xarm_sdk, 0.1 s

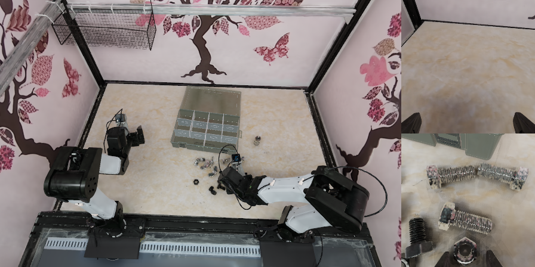R 202 -136 20, 62 7 -79, 15 -99 4, 33. L 387 321 93, 91 10 -39, 12 -99 1, 88. Camera -161 0 897, 55 1 -83, 3 -100 0
right.set_servo_cartesian([202.3, -136.2, 20.0, 177.2, -38.1, 10.6])
right.set_gripper_position(315)
left.set_servo_cartesian([386.8, 320.7, 92.7, 177.9, -66.9, 8.8])
left.set_gripper_position(850)

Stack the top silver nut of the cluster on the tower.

right.set_servo_cartesian([210.2, -132.6, 16.8, 179.1, -39.4, 8.8])
right.set_gripper_position(312)
left.set_servo_cartesian([387.0, 320.9, 92.9, 177.9, -66.9, 8.8])
